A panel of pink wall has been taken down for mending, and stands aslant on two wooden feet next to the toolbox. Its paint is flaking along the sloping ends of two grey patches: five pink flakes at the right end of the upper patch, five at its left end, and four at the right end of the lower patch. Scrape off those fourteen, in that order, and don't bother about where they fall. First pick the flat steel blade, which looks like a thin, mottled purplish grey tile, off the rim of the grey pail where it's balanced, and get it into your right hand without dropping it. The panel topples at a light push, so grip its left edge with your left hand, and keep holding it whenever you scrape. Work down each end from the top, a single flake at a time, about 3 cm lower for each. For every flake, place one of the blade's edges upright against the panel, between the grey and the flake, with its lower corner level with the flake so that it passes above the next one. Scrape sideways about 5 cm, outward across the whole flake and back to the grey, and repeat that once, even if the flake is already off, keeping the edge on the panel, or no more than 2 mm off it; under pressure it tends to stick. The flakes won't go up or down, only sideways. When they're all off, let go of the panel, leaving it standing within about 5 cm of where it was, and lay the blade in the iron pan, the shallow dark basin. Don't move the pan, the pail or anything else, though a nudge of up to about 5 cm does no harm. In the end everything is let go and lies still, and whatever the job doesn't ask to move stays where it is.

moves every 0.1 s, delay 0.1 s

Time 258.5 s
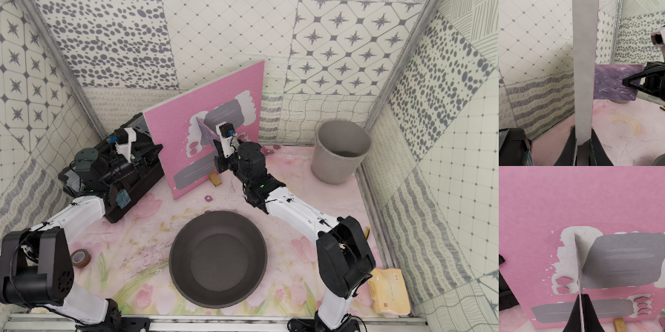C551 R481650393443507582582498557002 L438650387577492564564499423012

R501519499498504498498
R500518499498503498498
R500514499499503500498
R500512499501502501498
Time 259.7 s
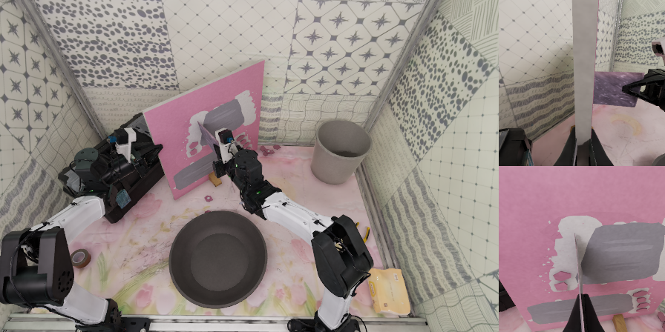C551 R480654392447506584584498553002 L438650387577492564564499423012

hold
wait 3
R497499498500496500498
R493499496500492500498
R487499490500488500498
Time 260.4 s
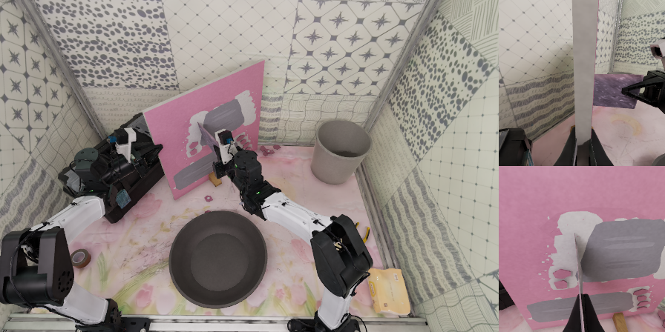C551 R480655392446507584584498554002 L438650387577492564564499423012

R482499486500486500498
R476499480500483500498
R471499474500480500498
R476499478500483499498
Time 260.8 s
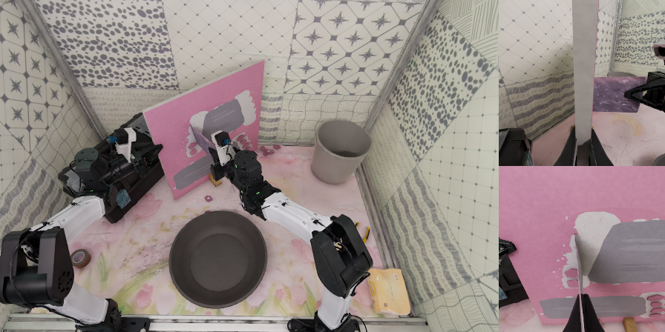C551 R476655389437507577578499563002 L438650387577492564564499423012

R484499485500488499498
R502499502500500499498
R516499515501509499498
R525499522500515499498
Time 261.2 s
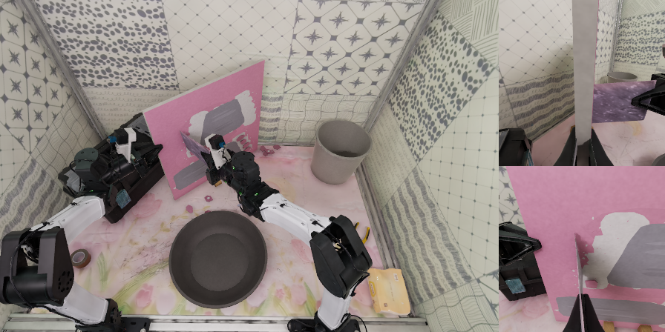C551 R471655385430506571571500570002 L438650387577492564564499423012

R532499527500518499498
R526499521500514499498
R518499515500510499498
R500499500500499499498
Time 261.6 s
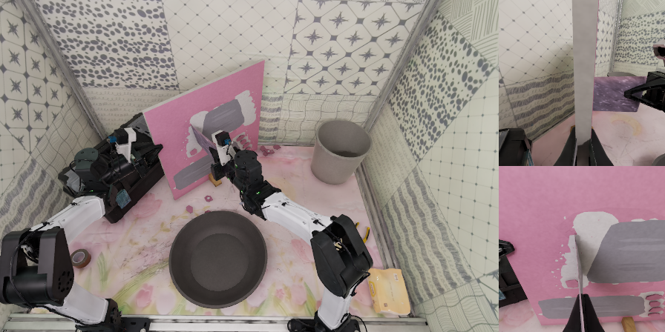C551 R478655391440507580580499560002 L438650387577492564564499423012

R487499489500491500498
R476499480500484500498
R469499473500480500498
R475499477500484499498
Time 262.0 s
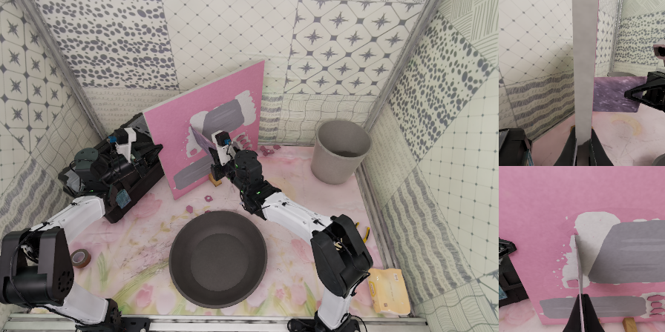C551 R476655389437507577577499564002 L438650387577492564564499423012

R485499485501489499498
R503499503501500499498
R517499515500509499498
R526499523500515499498
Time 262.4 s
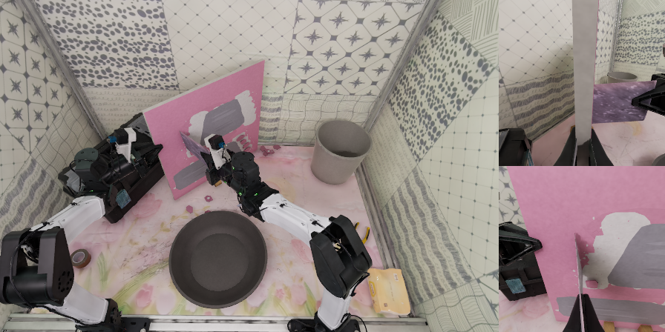C551 R471655385430506571571500570002 L438650387577492564564499423012

R530500525500517499498
R526499522501515499498
R518499514500510499498
R511499508500505499498
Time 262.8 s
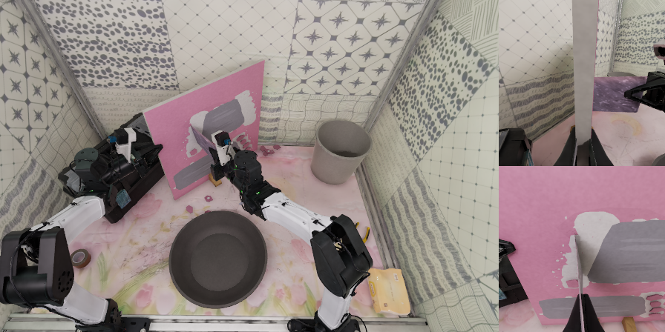C551 R477655390440507580580499560002 L438650387577492564564499423012

R506506505500504499498
R504511503499504499498
R503516502499504499498
R502516501499503498498
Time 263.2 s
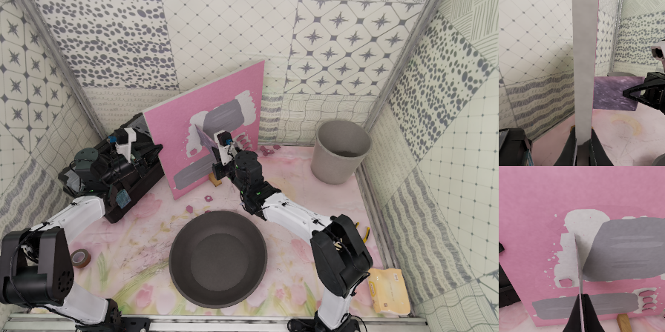C551 R479657391444507582582498557002 L438650387577492564564499423012

R500514500
R499509500499502499498
R499507500
R499508500
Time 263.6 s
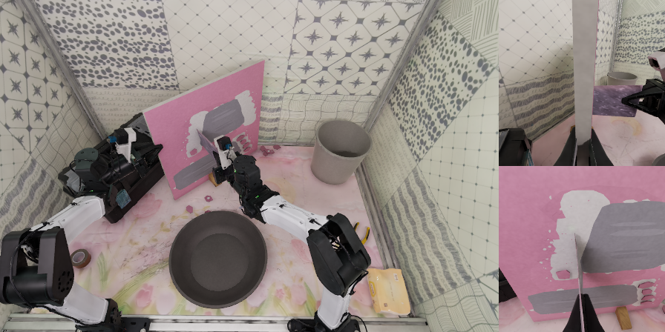C551 R479661391446510583584498555002 L438650387577492564564499423012

R499507500
R499505500501501501498
R498501500503501502498
R498499500503501502498
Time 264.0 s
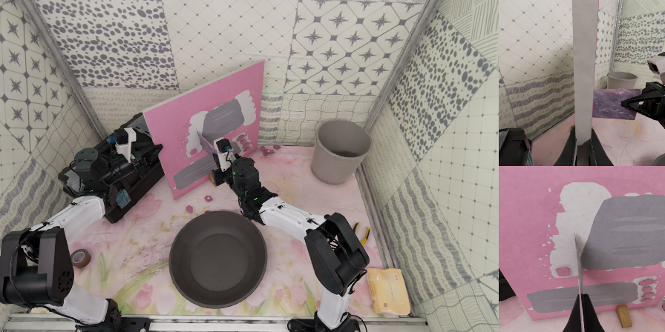C551 R479663391446509584584498554002 L438650387577492564564499423012

hold
hold
hold
hold
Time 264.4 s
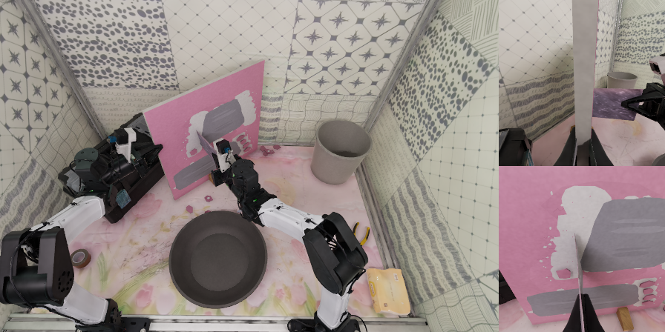C551 R479663391447507584584498554002 L438650387577492564564499423012

hold
hold
hold
hold
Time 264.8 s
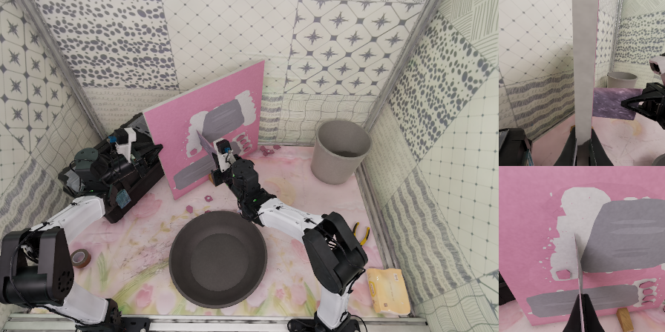C551 R479663391447507584585498553002 L438650387577492564564499423012

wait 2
R496501498500495500498
R493501495500491500498
R488501491500488500498
R484500487500487500498
R478500481500484500498
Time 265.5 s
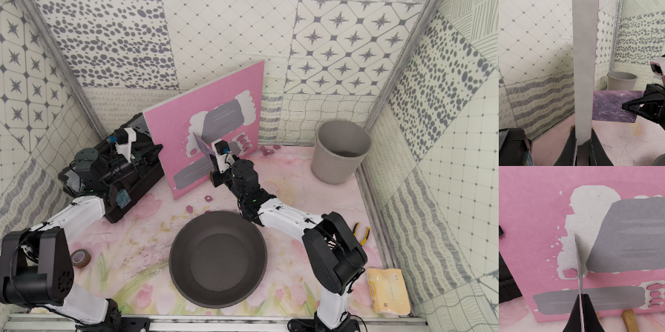C551 R476663390442507581581498558002 L438650387577492564564499423012

R474500477500482500498
R478500480500485500498
R485500486500489500498
R502500501500499499498
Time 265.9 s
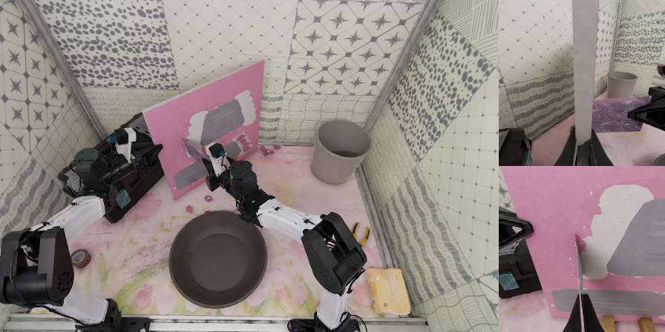C551 R471663385432507573573499568002 L438650387577492564564499423012

R515500514500508499498
R524500521501513499498
R529500525500516499498
R525500521500513499498
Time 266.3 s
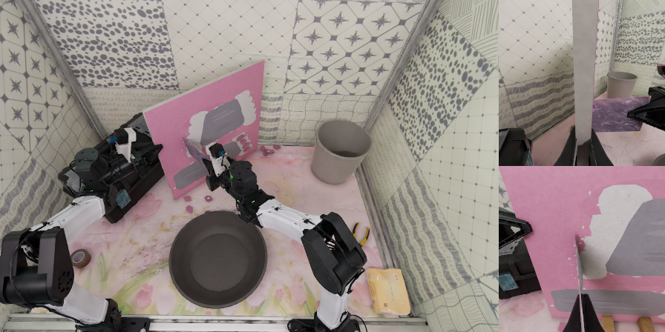C551 R472663386435507575576499566002 L438650387577492564564499423012

R517499514500509500498
R500499500500500500498
R488500490500492500498
R478500481500486500498
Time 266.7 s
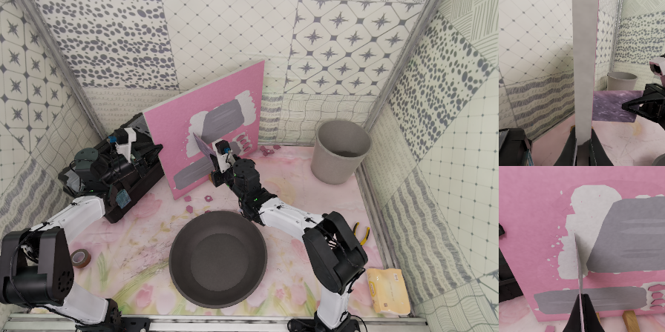C551 R477663390441507580581498559002 L438650387577492564564499423012

R471499475500482500498
R477500479500485500498
R486500487500490500498
R503500503500500499498
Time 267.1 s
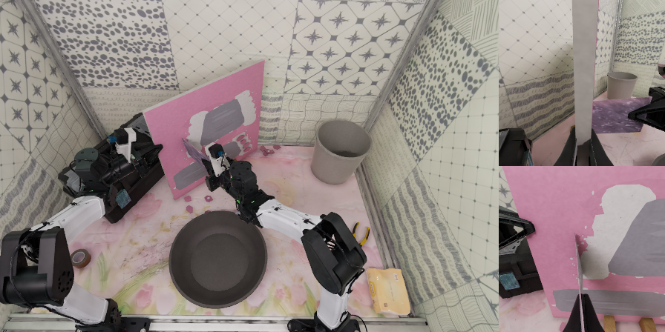C551 R470663385432507573573499569002 L438650387577492564564499423012

R516500514501508499498
R524500521501513499498
R529500525501516499498
R525500520500513499498
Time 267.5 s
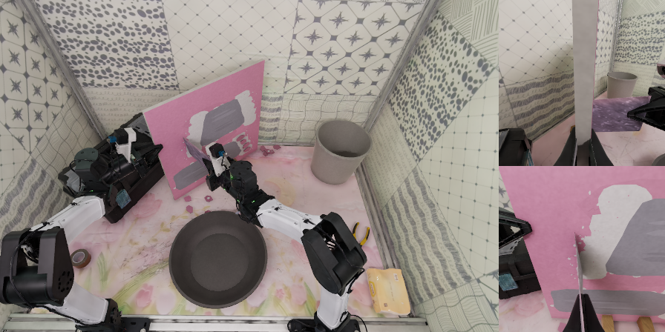C551 R473663387436507577577499564002 L438650387577492564564499423012

R517499514500509500498
R524504510500505500498
R535508510500503500498
R532508508
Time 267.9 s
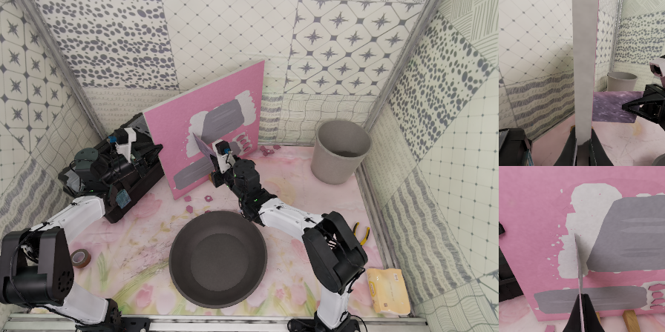C551 R480667391442509581581498558002 L438650387577492564564499423012

R532501514502498501498
R527491517505494503498
R526493519505490503498
R529502523503489502498
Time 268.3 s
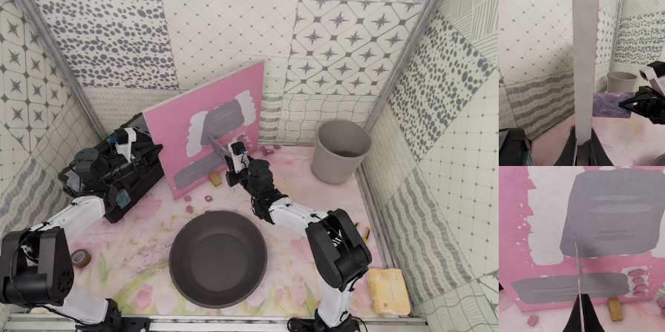C551 R490670396443509582582499557002 L438650387577492564564499423012

R527511523502487500498
R521511520502487500498
R518504519504486500498
R516496518505487501498
